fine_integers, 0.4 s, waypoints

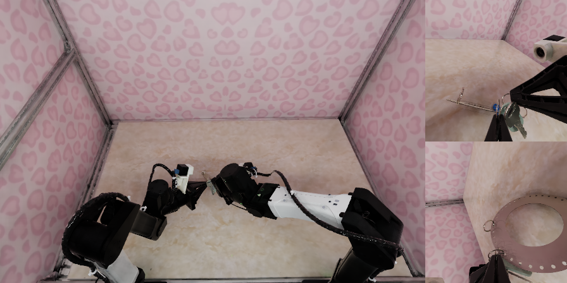R 320 54 143, 65 49 -58, -40 -42 -81, 1. L 316 93 120, 57 -80 -19, -71 -60 37, 2. Camera -123 56 879, 64 1 -77, -1 -100 -1
32007,5409,14312,-20567,9040,-5641,139,31608,9295,11976,18765,-5393,12689,226

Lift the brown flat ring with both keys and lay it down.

33092,4505,15779,-20062,9477,-5353,0,32998,8196,13818,17996,-5213,13494,0
